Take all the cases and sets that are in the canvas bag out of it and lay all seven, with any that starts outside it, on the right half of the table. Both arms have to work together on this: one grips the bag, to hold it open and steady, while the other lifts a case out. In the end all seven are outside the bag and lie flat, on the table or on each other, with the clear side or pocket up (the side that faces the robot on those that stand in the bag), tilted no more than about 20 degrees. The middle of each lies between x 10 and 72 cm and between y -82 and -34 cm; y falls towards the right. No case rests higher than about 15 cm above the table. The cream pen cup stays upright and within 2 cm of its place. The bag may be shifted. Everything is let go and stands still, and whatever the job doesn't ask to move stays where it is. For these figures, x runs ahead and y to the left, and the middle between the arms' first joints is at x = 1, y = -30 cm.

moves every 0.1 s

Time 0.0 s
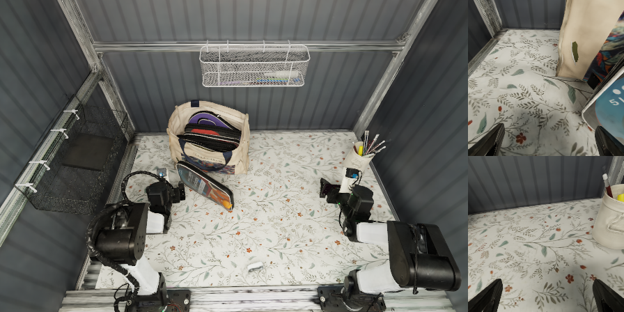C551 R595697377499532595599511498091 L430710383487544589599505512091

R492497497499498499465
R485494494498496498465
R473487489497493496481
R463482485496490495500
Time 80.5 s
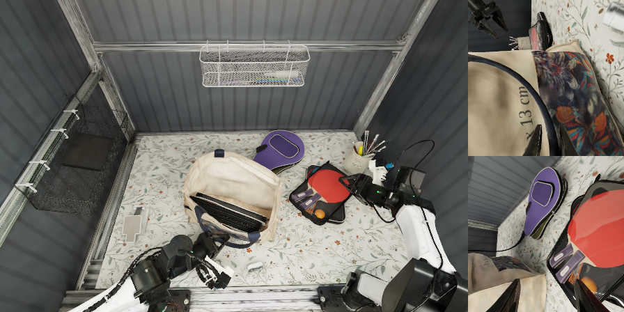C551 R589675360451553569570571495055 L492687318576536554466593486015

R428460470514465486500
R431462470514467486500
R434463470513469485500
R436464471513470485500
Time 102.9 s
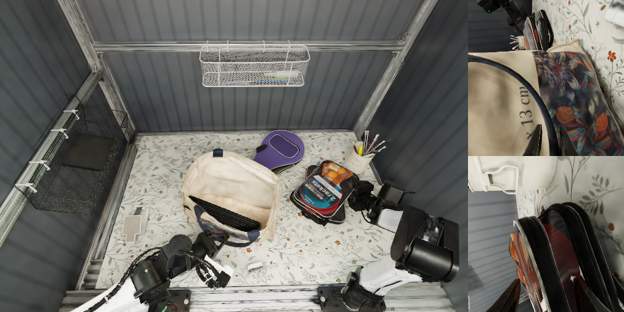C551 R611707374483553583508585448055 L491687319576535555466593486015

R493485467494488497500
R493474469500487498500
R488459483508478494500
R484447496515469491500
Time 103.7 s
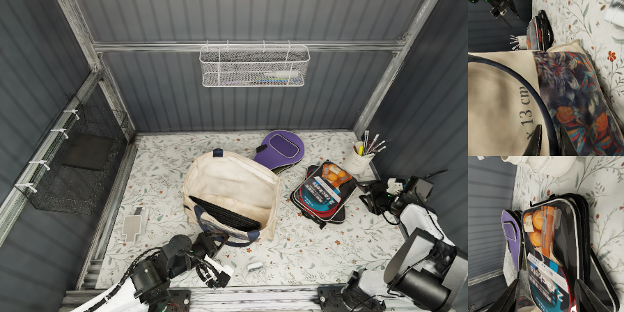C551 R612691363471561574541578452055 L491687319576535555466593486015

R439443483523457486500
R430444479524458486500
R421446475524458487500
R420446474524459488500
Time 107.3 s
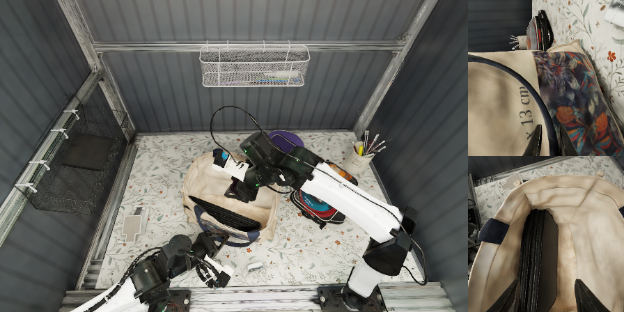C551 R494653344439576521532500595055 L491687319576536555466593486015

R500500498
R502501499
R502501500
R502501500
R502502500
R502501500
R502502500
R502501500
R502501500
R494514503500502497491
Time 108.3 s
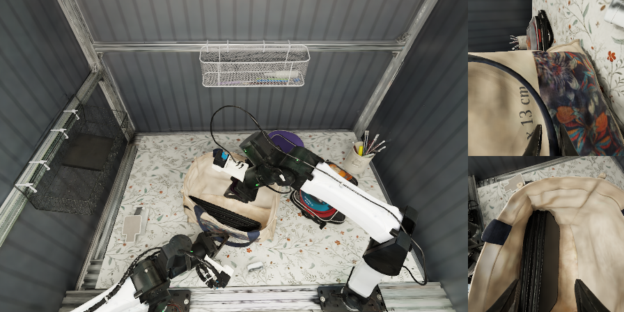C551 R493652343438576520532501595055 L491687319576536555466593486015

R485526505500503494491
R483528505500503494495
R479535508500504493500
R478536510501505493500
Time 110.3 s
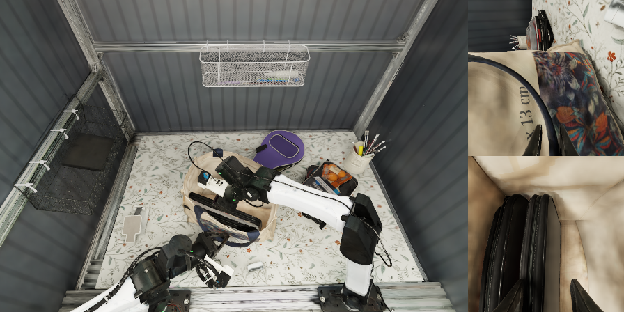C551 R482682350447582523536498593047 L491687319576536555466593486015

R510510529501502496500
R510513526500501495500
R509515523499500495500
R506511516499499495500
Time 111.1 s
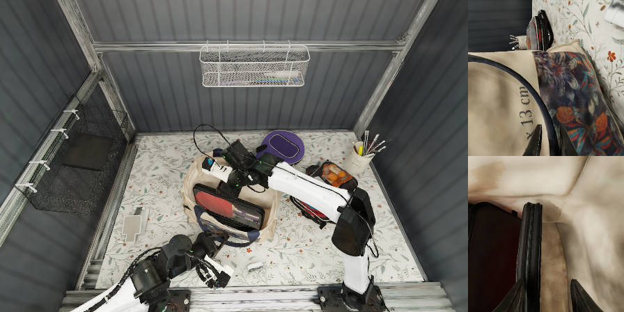C551 R485678360448582525538495593047 L491687319576536555466593486015

R503474501
R505488499498500497500
R505502498497500496500
R505511498496500495500
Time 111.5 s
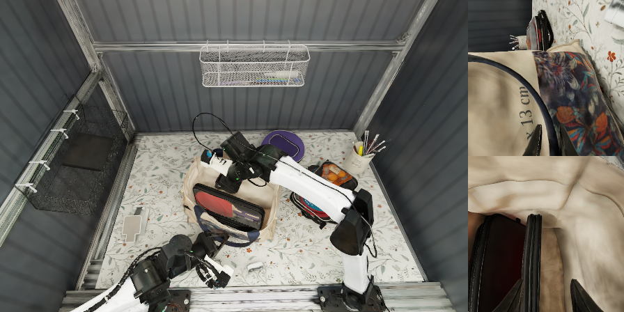C551 R485671360448581526537495593047 L491687319576536555466593486015

R504509500497500496500
R503507501498500497500
R502505502
R501503502
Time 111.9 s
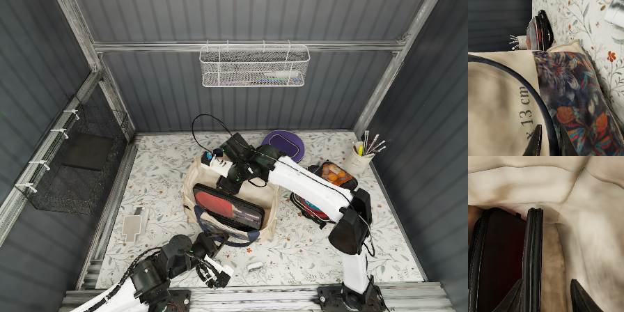C551 R486673360450583524537496593047 L491687319576536555466593486015

hold
hold
hold
hold
R492502493499505498500
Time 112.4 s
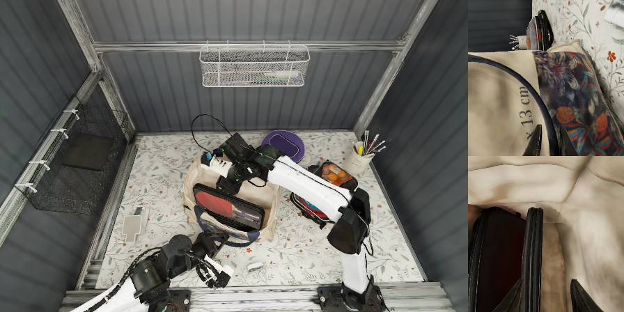C551 R486673360451584524537496593047 L491687319576536555466593486015

R485504486498510496500
R486513487497511495500
R490522487497509495500
R499531495497506496500
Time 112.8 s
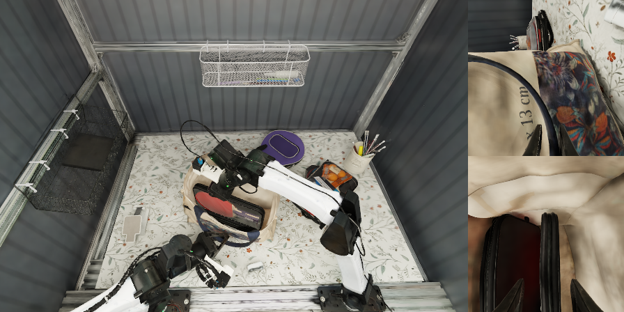C551 R480676355454586524541497591047 L491687319576536555466593486015

R504534501498504497500
R503529503499502498500
R500520504
R498514506502500501500
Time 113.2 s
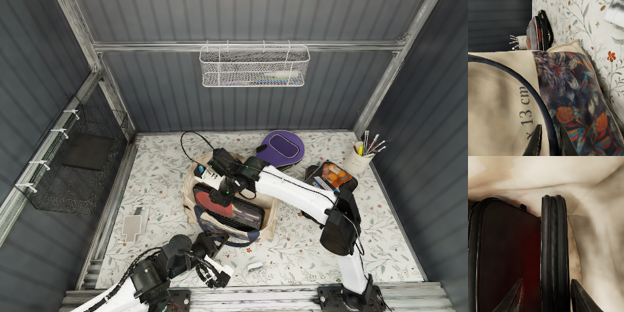C551 R481684355458588522542498591047 L491687319576536555466593486015

R499515506
R500513505501499500500
R500514504
R500515503
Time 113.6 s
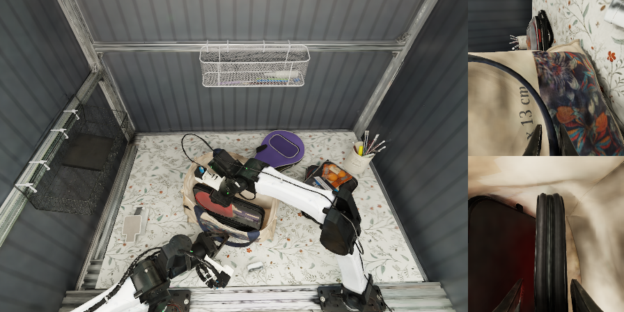C551 R481687356457588522541497591047 L491687319576536555466593486015

R500517501499498499500
R500517501
R500514501
R501511500
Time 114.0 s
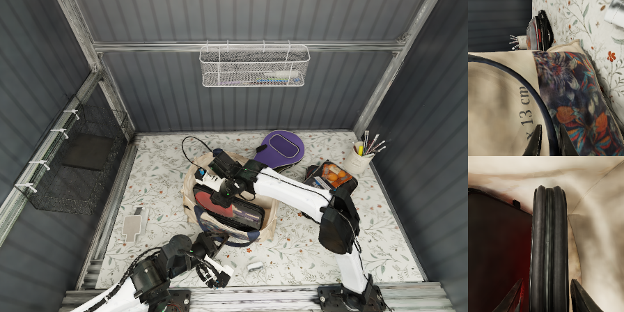C551 R481690356458588522540497592047 L491687319576536555466593486015

R500508499
R500507499
R500506499
R500506499
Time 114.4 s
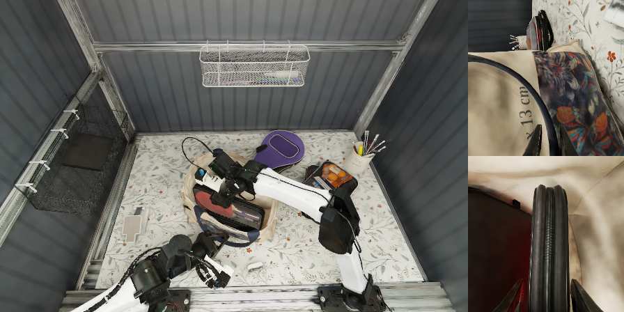C551 R481690356458588521540497592047 L491687319576536555466593486015

R500505499
R500504499
hold
hold
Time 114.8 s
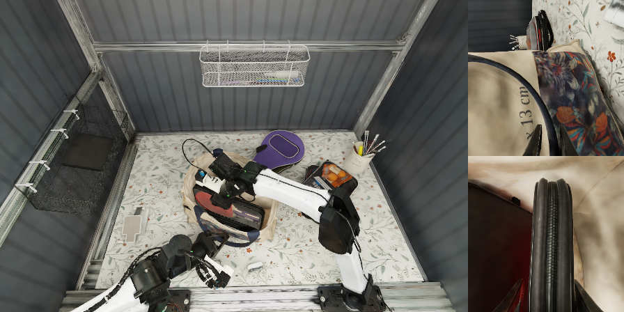C551 R481692356458588521540497592047 L491687319576536555466593486015

hold
hold
R501499500500500500460
R501499500500500500460
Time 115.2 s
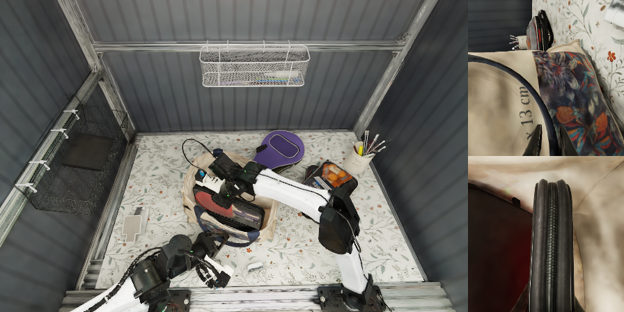C551 R481692356458588521540497592025 L491687319576536555466593486015

R501499500500500500475
R501498500501500500485
R501498500501500501485
R502497499501500501485
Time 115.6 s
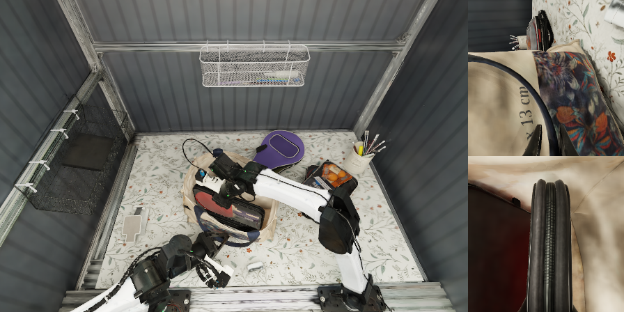C551 R481692356457588521540498592016 L491687319576536555466593486015

R506489498503499505490
R510481497504500508490
R516473495506500511490
R519467495507500513490
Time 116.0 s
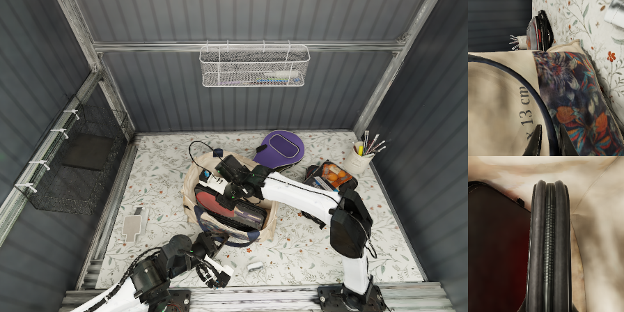C551 R484690354451584523539498592017 L491687319576536554466593486015

R519460495509499517490
R514452496511499522490
R508442498514499528490
R507437500515499531490 L499500502
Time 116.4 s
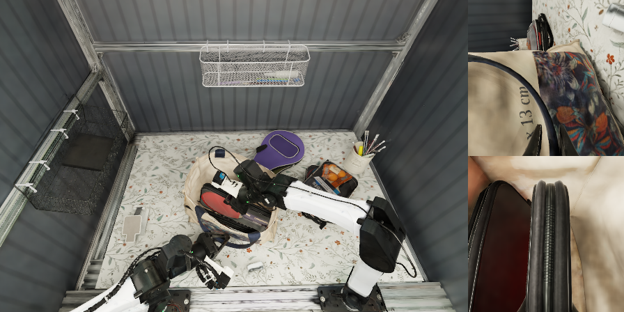C551 R491684350437573527538499592017 L492687318577536553466593487015

R507432502516499533490 L499500503
R507430504516500534490 L498500504500497500490
R508428503516500533490 L498500504500497500490
R508425503516500534490 L498500504500497500490
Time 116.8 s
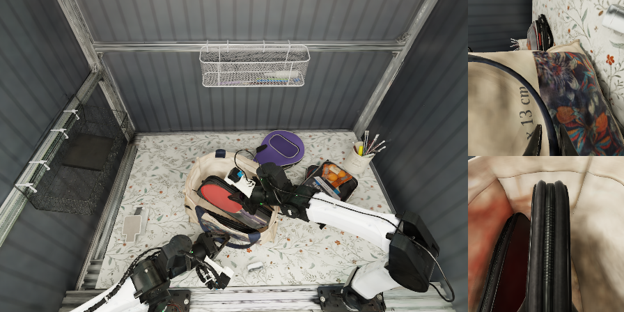C551 R494673349421551533538499592017 L492687318577536553466593487015

R504418502517500533490 L498500504500497500490
R501410503517500534490 L498500504500497500490
R490403505515500530490 L498500503
R481393506514499527490 L498500503
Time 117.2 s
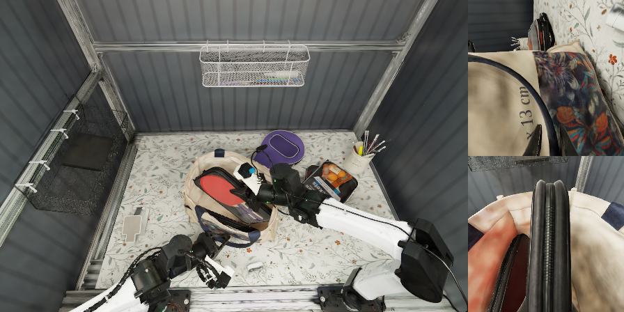C551 R495663350414536537540501592017 L492686319577534554468594486015

R480376505513499523490 L498501502
R481364506512499520490 L498503500
R488364502509499516490 L499505498501501504490
R494370498505499512490 L499507496501503505490
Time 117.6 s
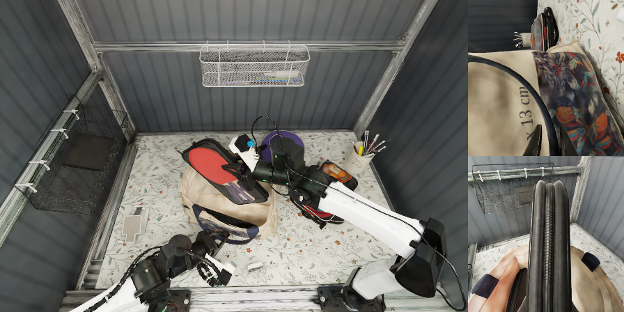C551 R490633354411524539540499592017 L492685320576533556470594485015

R503383494501500506490 L499507496501503505490
R507397492498500501490 L499506498501502504490
R528425507493503504490 L499504499501501503490
R547449523490507509490 L499504500
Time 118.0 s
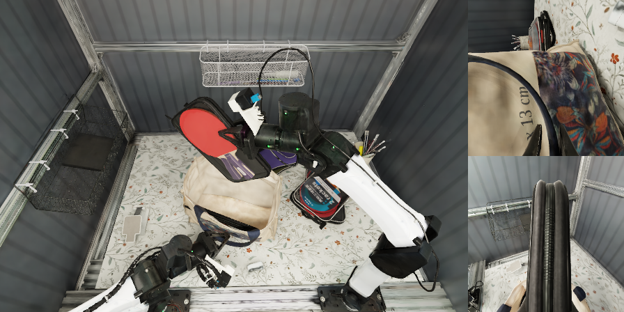C551 R492604356411522539540502591017 L492686319576535554468594486015

R567471536486510513490 L499503500
R576471543486513518490 L498502501
R578462533489512524490 L498501502
R577453521493511528490 L498501502
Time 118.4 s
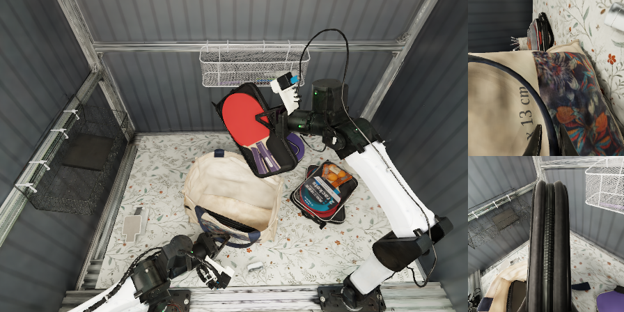C551 R518613377420530552559528576017 L492687318577535554466593486015

R576449511498510530490
R574449506501510531490
R571460503502510530490
R571471505502511528490 L499499502
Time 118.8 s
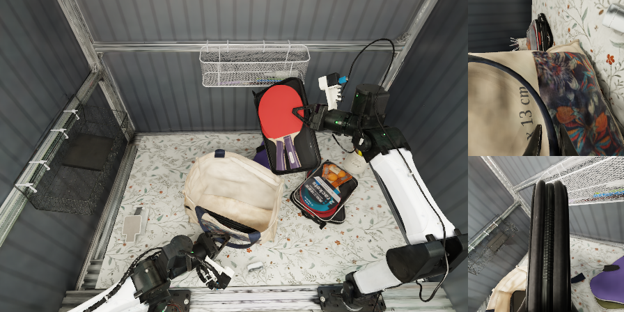C551 R546617386426522564564553555017 L492687318577536553466593487015

R567482504502511527490 L499499502
R563488503502511526490 L499499502
R560490498502511525490
R558489495503512524490
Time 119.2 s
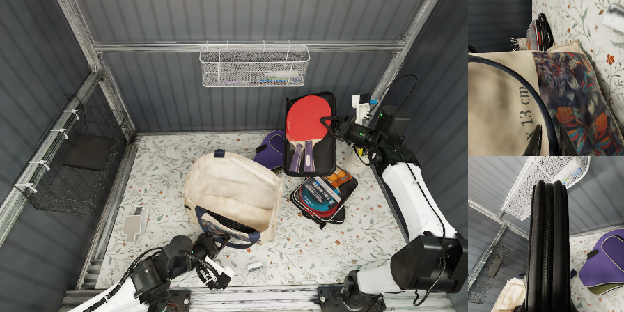C551 R571633391437519575558576529017 L492687318577536553466593487015

R555487490503513523490
R552487487503513522490
R546489484502513522490
R542493483501514521490
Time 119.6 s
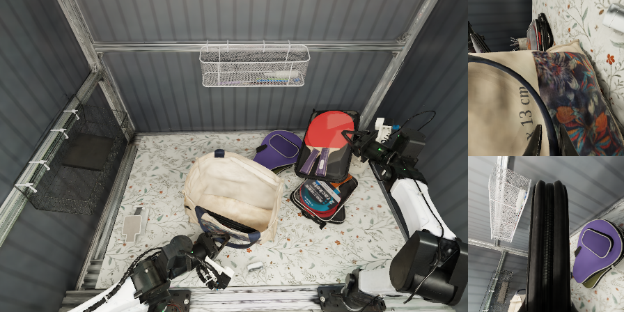C551 R592647389451518585543590505017 L492687318577536554466593487015

R535498483500514520490
R531502484499514519490
R526505487498515519490
R523508490497517518490
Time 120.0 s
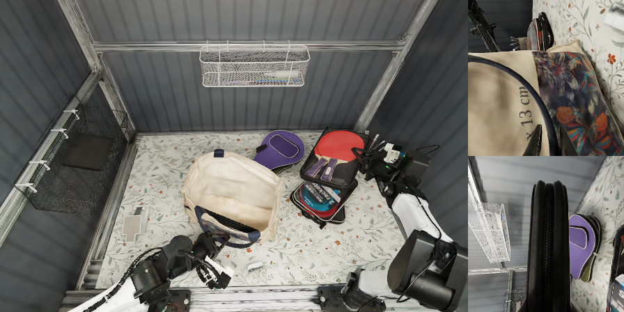C551 R602663383462524589520596483017 L492687318576535554466593486015

R517515487498516515490
R513520484500515512490
R509525485506511507490
R506526491511507502490
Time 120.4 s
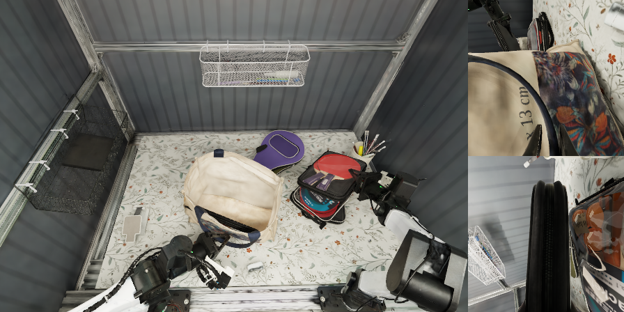C551 R604685375470533589501594466017 L492687318576535554467593486015

R505519501515503497490
R507513510517501495490
R507504512516501495490
R506507509511502497490
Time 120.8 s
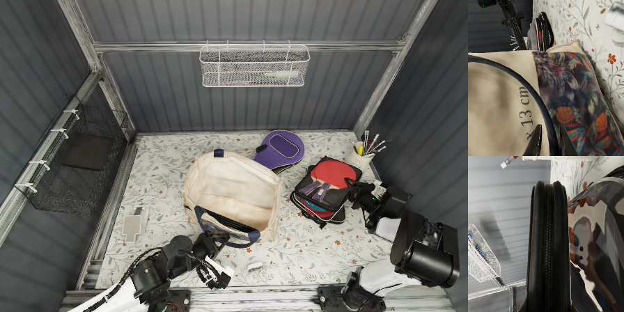C551 R604695375470525592504597475016 L492687318576535554467593486015

R505504505507503499490
R504504504504503500490
R504501503502503501490
R504499503501503501490
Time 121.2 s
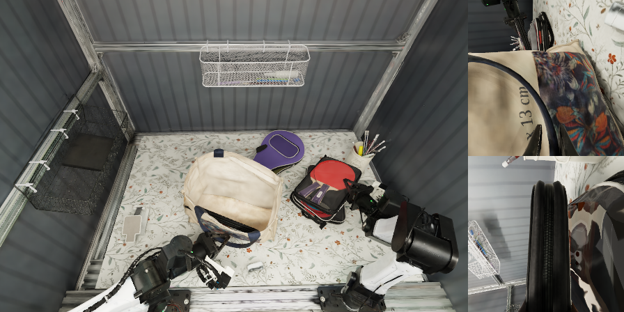C551 R604697375470521593506598480016 L492687318576535554467593486015

R505498503500503502490
R504498503500503502490
R504498503500503502490
R504498503500503502490
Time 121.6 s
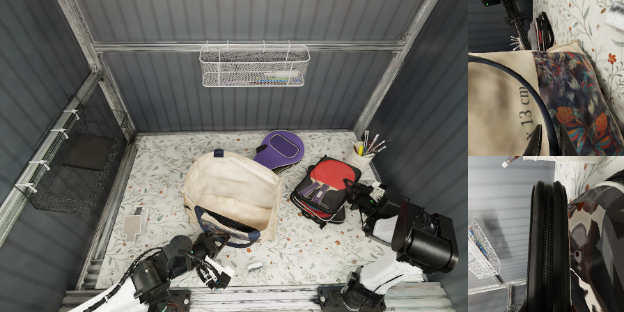C551 R604697375471521593506598479016 L492687318576535554467593486015

R505498503500503501490
R505498503
R504498503
R504498503
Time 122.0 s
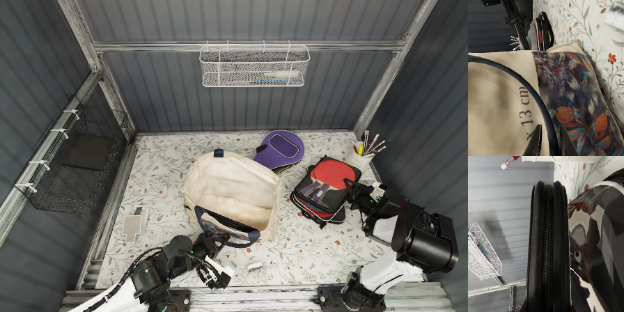C551 R604697376471521593504598479016 L492687318576535554467593486015

R504498502
R504499502
R503499502
R502499502
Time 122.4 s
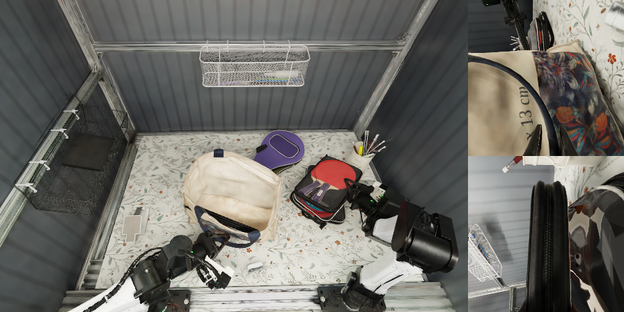C551 R605697376472521594504598479016 L492687318576535554467593486015

hold
hold
hold
hold
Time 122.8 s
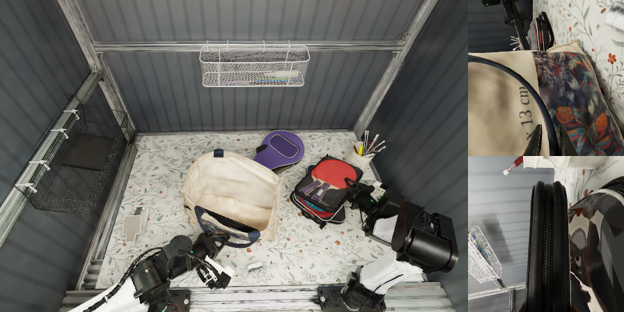C551 R605697376473521594504598479016 L492687318576535554467593486015

R499499501497499499540
R499499501494499499540
R498500500488499497529
R495496499486497494500
